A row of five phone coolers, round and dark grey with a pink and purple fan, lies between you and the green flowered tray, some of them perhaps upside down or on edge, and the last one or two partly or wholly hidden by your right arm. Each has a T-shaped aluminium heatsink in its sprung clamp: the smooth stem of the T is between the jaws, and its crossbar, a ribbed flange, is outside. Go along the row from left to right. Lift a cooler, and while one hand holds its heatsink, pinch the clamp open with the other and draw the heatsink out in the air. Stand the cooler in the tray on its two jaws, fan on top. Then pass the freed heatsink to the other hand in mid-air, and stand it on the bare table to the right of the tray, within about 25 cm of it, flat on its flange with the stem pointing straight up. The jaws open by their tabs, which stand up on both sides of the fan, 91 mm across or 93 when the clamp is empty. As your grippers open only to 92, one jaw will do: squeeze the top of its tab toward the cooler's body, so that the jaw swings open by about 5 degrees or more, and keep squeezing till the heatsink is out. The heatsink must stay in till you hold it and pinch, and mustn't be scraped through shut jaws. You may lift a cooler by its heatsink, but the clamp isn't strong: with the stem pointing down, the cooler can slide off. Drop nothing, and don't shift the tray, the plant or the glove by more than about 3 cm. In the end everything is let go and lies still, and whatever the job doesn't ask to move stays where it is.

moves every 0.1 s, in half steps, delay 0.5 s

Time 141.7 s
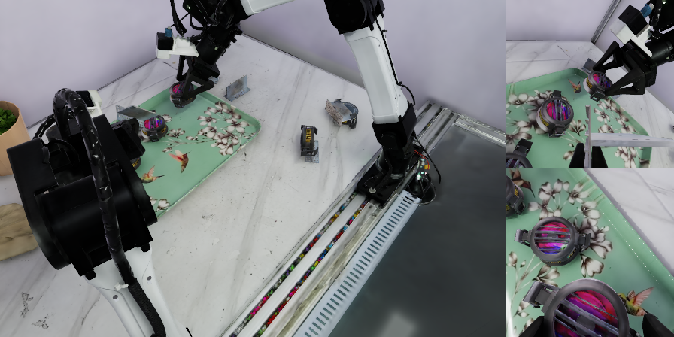C549 R460645438439577481470500596070 L444632394516518597588452495002

R500542521506506498490
R501546520505506496490
R503546519505506496490
R503538519503506497490
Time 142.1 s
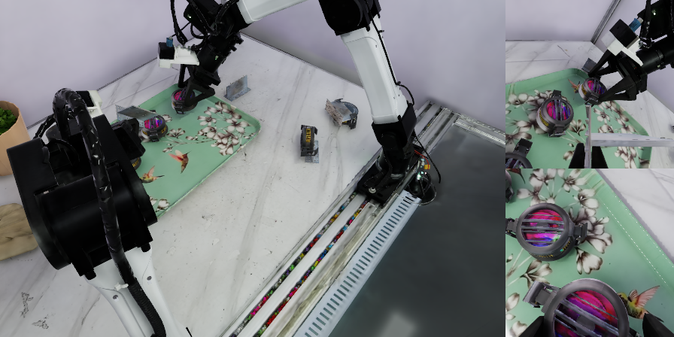C549 R460651439439577482470499595070 L444632394516518597588452495002

R503532519503506497490
R500526518503506497490
R502524517503506497490
R502526517503506497490
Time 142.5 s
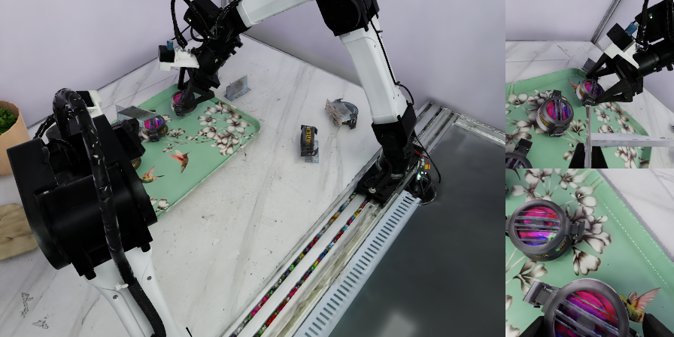C549 R459653439439577482470498595070 L444632394516518597588452495002

R502526517503506497490
R503524516503504497490
R504516510
R502506506
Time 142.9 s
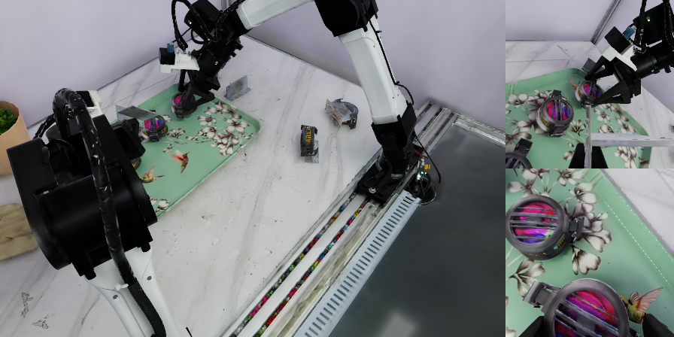C549 R459654439439577482470498595070 L444632394516518597588452495002

hold
hold
hold
hold
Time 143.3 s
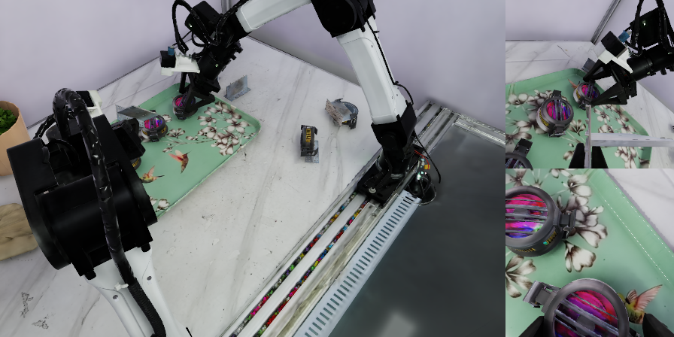C549 R459657441439578484471497596070 L444632394516518597588452495002

R500500500499500498523 L503502503499500498498
R501500502499500498523 L505502503496500495498
R500498503500500500520 L510502505493500492498
L514504507492498491498
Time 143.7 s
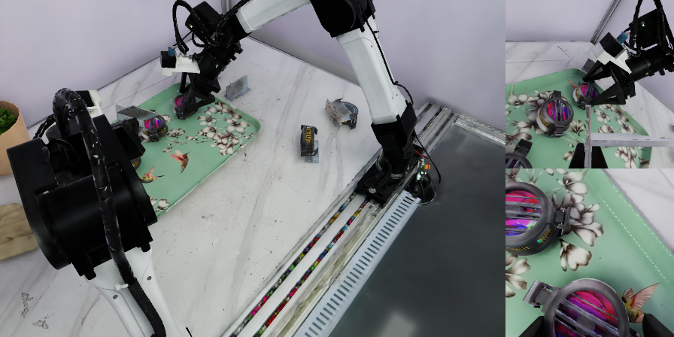C549 R459657441439578485472496596070 L444632394516518597588453495002

R498500504 L518506511488498486498
R498498504 L519510513483496483498
R500490506 L520514514480494480498
R501480504 L520510517479492479498
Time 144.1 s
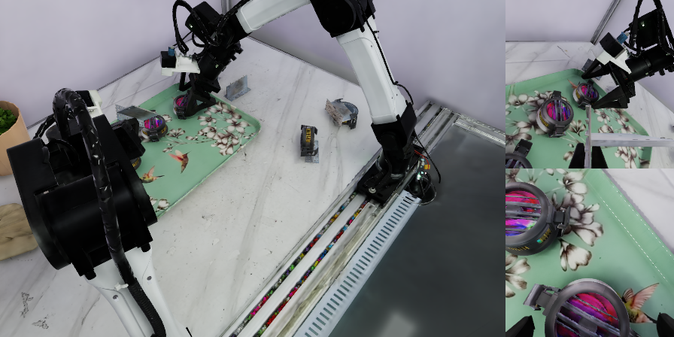C549 R459657441439578485472496596091 L444632394516518597588453495002

R504460505 L522506523476492476498
R505440503 L524506524475490474498
R507410502 L525506523472490471498
R508386501 L527512522471488470498
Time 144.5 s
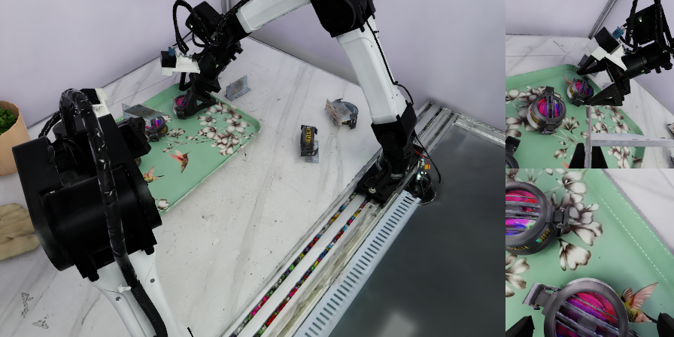C549 R459657442439578485472496596092 L447633394517521596586449496002

R507394499 L516512515476490476498
R518390487498498507500 L515512514476490478498
R530396474492496507500 L515510514476490478498
R537402466490496506500 L517504517479490479498
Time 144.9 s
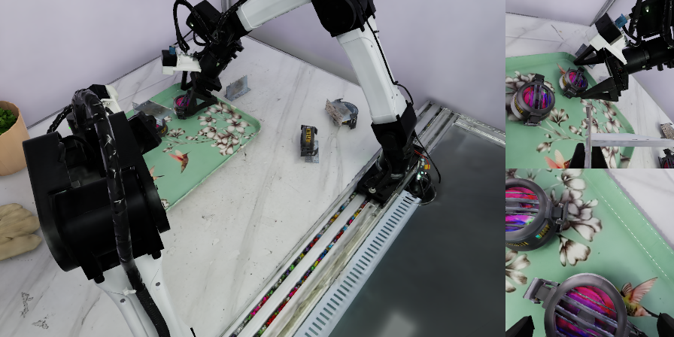C549 R460656442440579484473498596092 L453633397518528594581442502002

R543402449485494510460 L522502516479492479498
R550410436479494513460 L522506516479492479498
R556422428475494511460 L519506516477492480498
R558428423474494512480 L520506514477492480498
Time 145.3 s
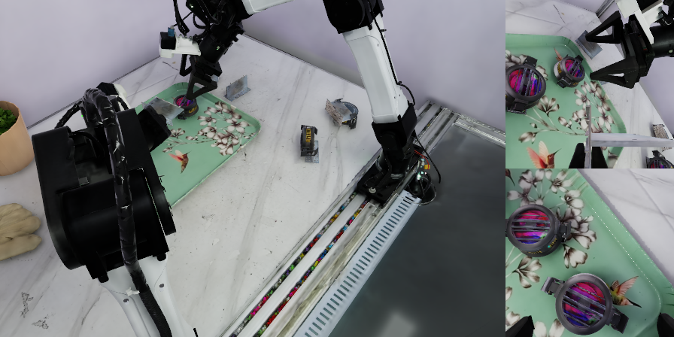C549 R461646443439578485473497596092 L456635399519535592576435509002

R557430422472494514489 L520510514477490480498
R555434420471494515500 L519516513476490478498
R548436418471494515500 L519518513476490478498
R541444422471494515500 L516518513477492480498
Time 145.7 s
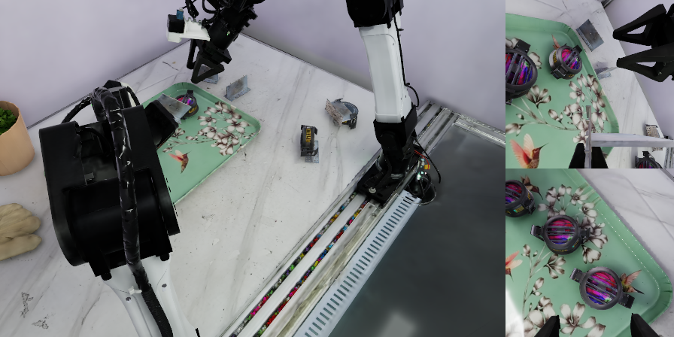C549 R468634438437575482472500596048 L460635401521542588569430516002

R534450429475494514500 L515522511477492483498
R523454441478494514500 L512528508478494484498
R504466449485494513500 L511530509480494486498
R490476458489494512500 L509534508481494487498
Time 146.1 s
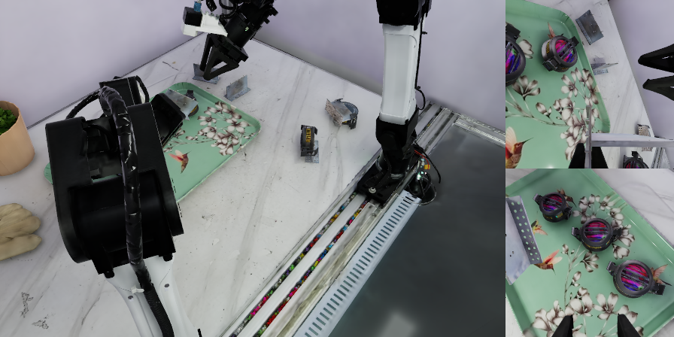C549 R476627428434570474471509595033 L464634403523546586564426523002

R484484463492494509500 L508534509481494487498
R483486465492494509500 L507536508481494490498
R484486469494494508500 L505534509481494490498
R485488471494494508500 L505534509484494490498
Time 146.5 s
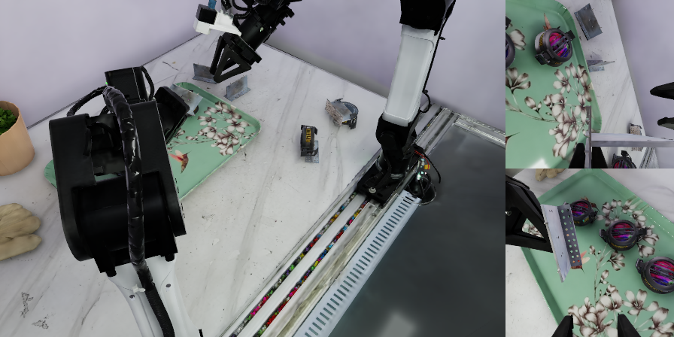C549 R482624421431565467471517594033 L467633404525549584559424527002

R485490471494494508500 L505534509484496490498
R485494471494494505500 L505534506484496490498
R489492475494494505500 L504534507485496492498
R493490480495496504500 L502532506486496493498
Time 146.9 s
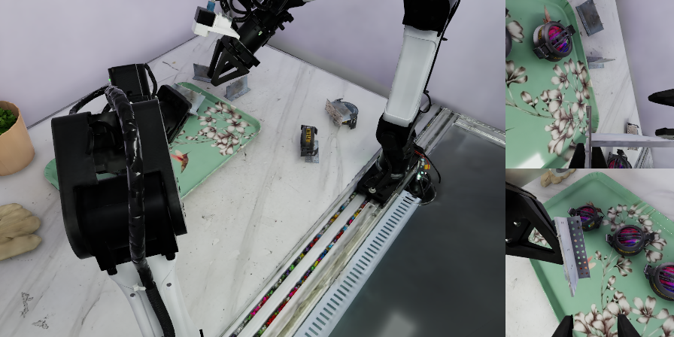C549 R480624418430563466471519594033 L468633405525550583556423530002

R496492483495496504500 L502530506488496495498
R496492483495496504500 L501530507488496495498
R498492483495494504500 L501530507488496495498
R498490483497494503500 L500526506489498496498
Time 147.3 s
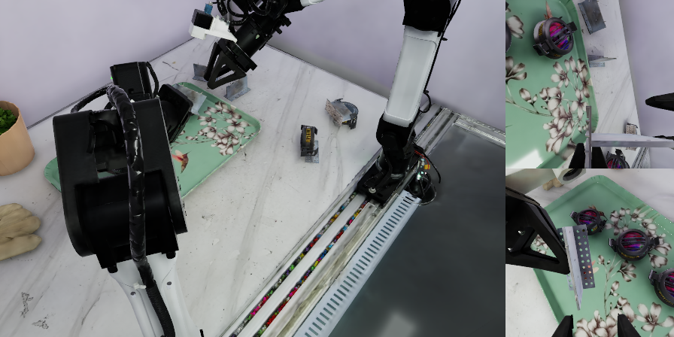C549 R479624416429562465471519594033 L469633405526552582554422532002

R498490483497494503500 L500520500493498498498
R500492487 L499508498
R499492493
R500494497
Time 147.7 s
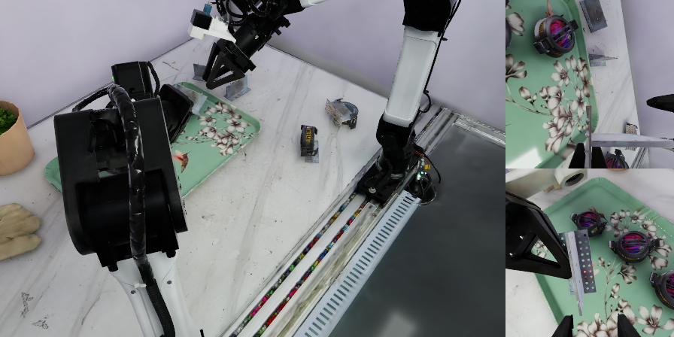C549 R478624416429561465471519594033 L469634405526553581553422534002

R502494499
R500496500
R501496502
R501496502
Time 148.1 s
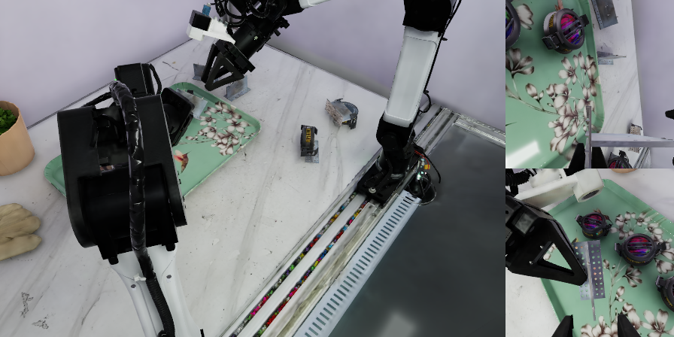C549 R478624414429560463469520593033 L469637406526556579552423537002

R501496502
R501496502
R500496500
R498496501
R498496501
R498496501
R498496501
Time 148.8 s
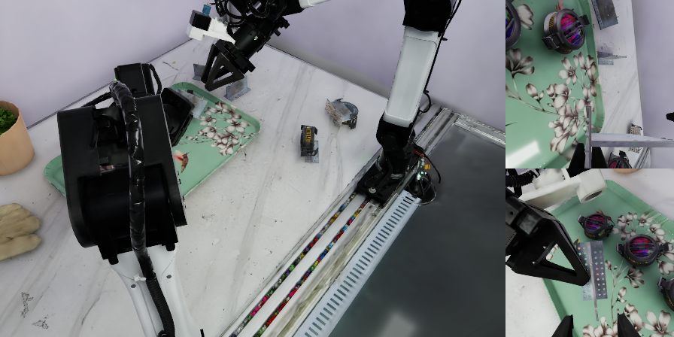C549 R478624414429560462468521592033 L469637406526556579552423537002

R498496501
R498496501
R498496501
R498496501
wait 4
R497504497
R495506494503498500500
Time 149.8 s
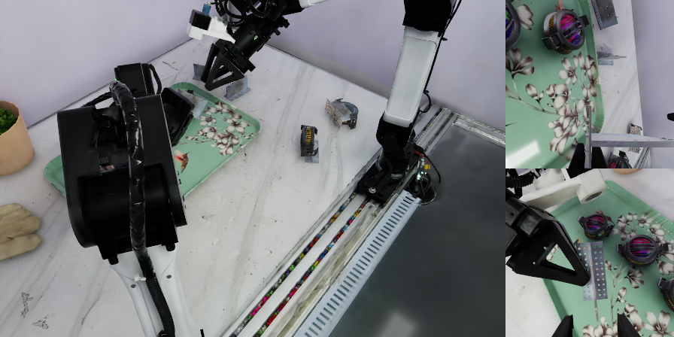C549 R478623414429560462468521593033 L469637406526555579552423537002

R487514491503494500500
R477520488506492500500
R470526489507492502500
R465536490507492502500
R468542496507496499500
R472540501506498498500
R474536504506500498500
R474532504
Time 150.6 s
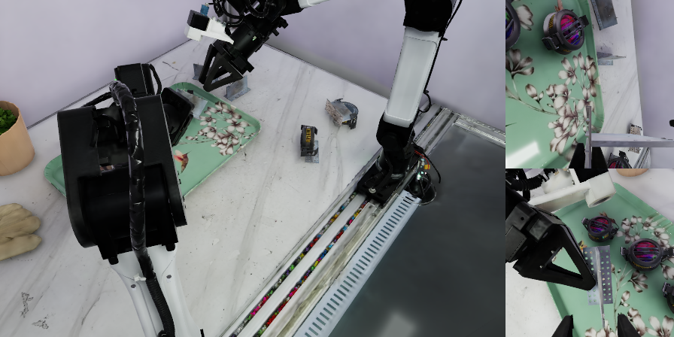C549 R477623412430559461466520592033 L469637406526555579552423537002

R474534504
R474534504
R476534505
R481532509
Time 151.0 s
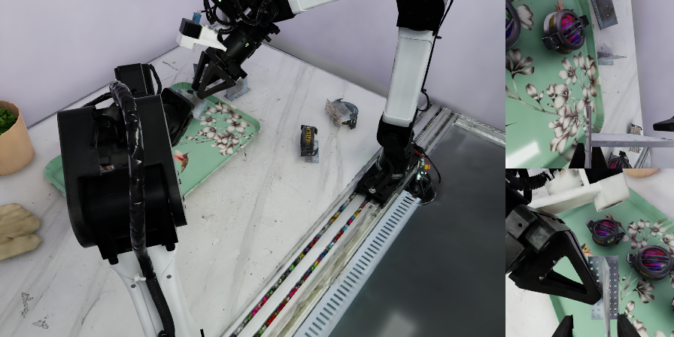C549 R473625409431559459462518590033 L469637406526555579552423537002

R485528510
R488526510
R488526510
R489526509502504496489
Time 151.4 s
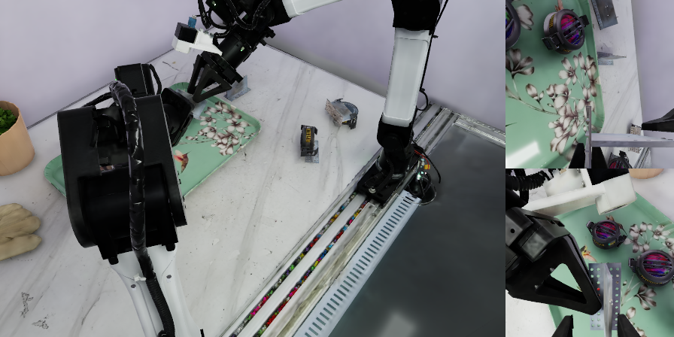C549 R471627408431559458460517590033 L469637406526555579552423537002

R492524507502504496489
R495512504502502499494
R498504501
hold
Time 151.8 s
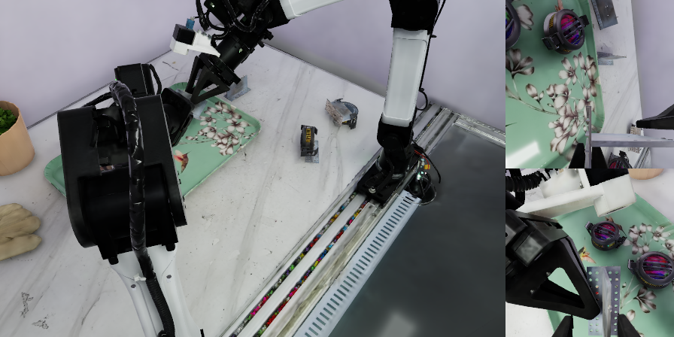C549 R470627408431559459460517590033 L469637406526555579552423537002

R502504499
R503504500499500498478
R504504499499500498478
R503504497499500498492
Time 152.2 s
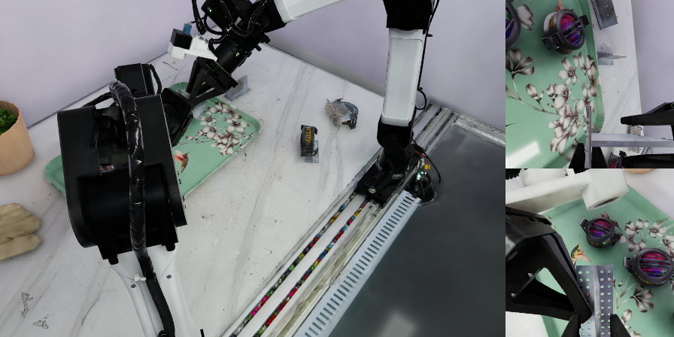C549 R469630409431561460462516591023 L469637406526555579552423537002

R503504497
R503504497
R503504497
R503504497
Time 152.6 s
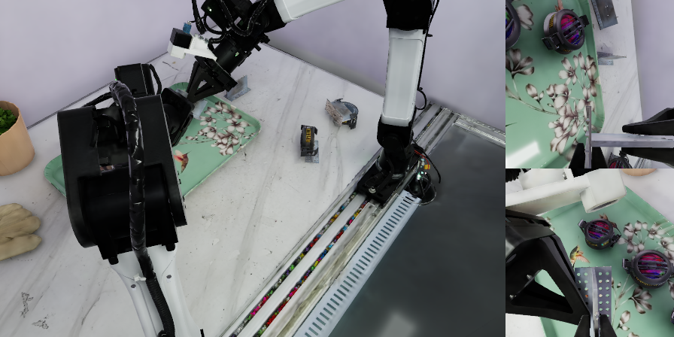C549 R469630409430560461462516591005 L469637406526555579552423537002

R503504497
R503504497
R503504497
R502504499
R502504499
hold
L500498500500500500516
L500498500500500500516
L500498500500500500513
hold
R500494500 L498494491
R500494500 L494488484
R500494500 L490478467
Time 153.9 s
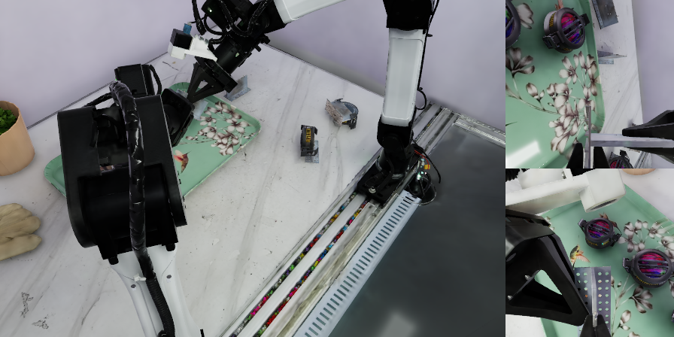C549 R469631409431560461462516591002 L469638406526556579552423537011

R500494500 L488470452
R504496510502502499499 L485466436504494502500
R509498519503504497499 L485466431507490505500
R517500538503510492499 L492472436515480508500
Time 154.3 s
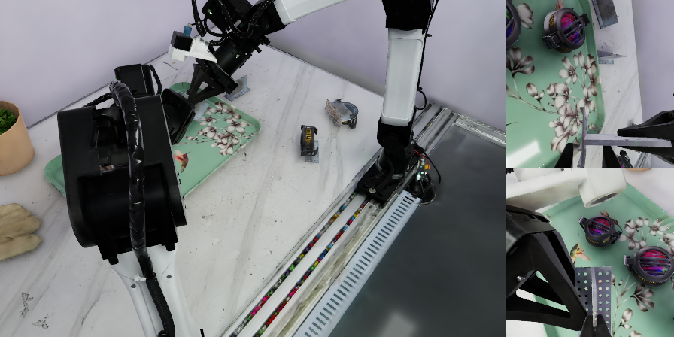C549 R469631409431561460463517591002 L469638405526556579552423537017

R525500553506514489499 L491476450523472512500
R533500578508520485499 L489480459527464513500
R536498591511524482499 L490476467532462512500
R526494573512518487499 L488470484528468511500
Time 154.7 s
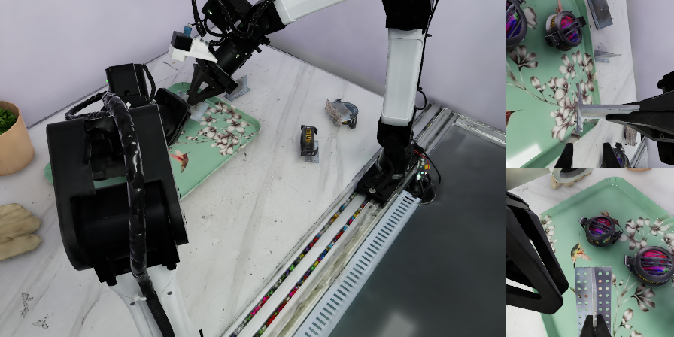C549 R469631408432561460462517591002 L468633399525554580552422536017

R530498572513518484499 L481466487528468511500
R536502575510518481499 L480464489528468511500
R540504587510522478499 L485474479526468509500
R543508595512524477499 L486474475525468507500
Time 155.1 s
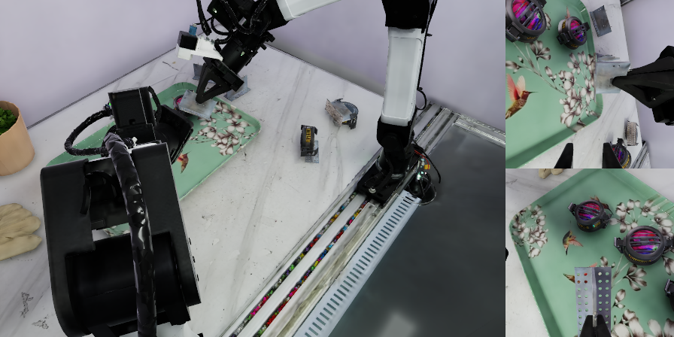C549 R473633415434566464470520593002 L469631388514548586552422535017

R547514591510524475499 L485472476526468509500
R549516590509522474499 L482470476526466509500
R550514592511524472499 L483472478525468507500
R551512593511524472499 L480472477525468507500
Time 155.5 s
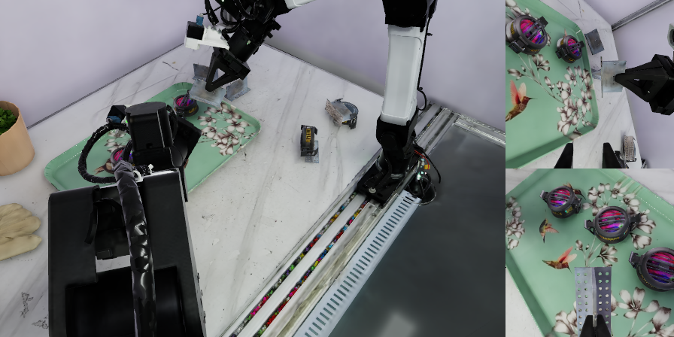C549 R478633425436572473481519596002 L469628384501539592552421533017

R552512590511524472499 L480472477524470506500
R554512590509524471499 L480474477522472507500
R554514590509524471499 L483476478521474506500
R556514589509524471499 L485478479520476504500
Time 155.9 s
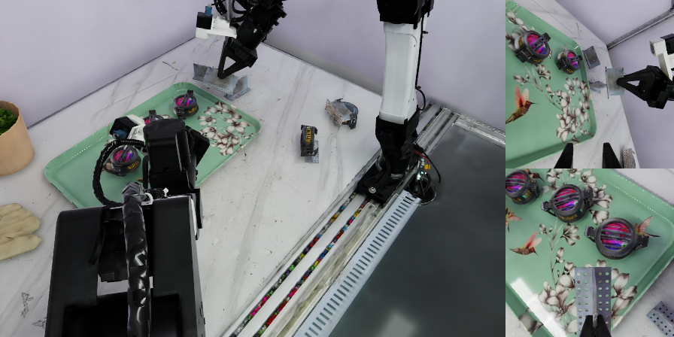C549 R484635439441579484496517598002 L470627380488529595552420531017

R559516589508524469499 L486480481517478504500
R559516589508524469499 L484482482515478505500
R557516588506524471499 L484486482514480504500
R559526584506524471499 L485492486508484503500
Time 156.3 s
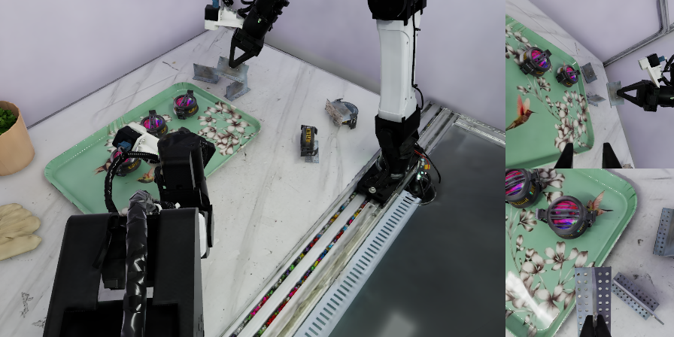C549 R490637452449586494510513599002 L470625377478520595552420529017

R559534581506524471499 L487498491504488502500
R552534566505522475499 L489502494501492502500
R542546551504516480499 L493506495500494503500
R531550536504512486499 L493508495
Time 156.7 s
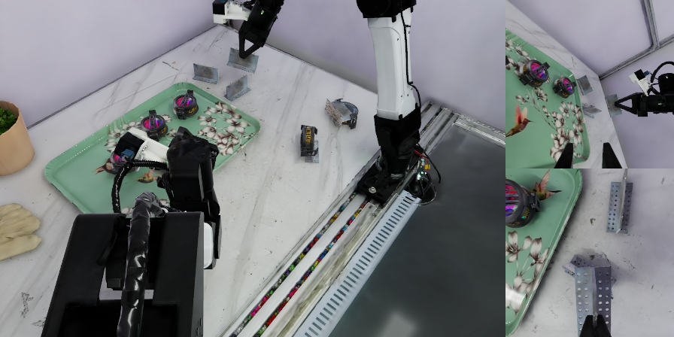C549 R496639466460591502523508597002 L470622374470512595552419527017

R523548530504510489499 L495508497
R520550523503508492499 L495510497
R517550517502506493499 L497510500
R516544515503504495499 L498510501
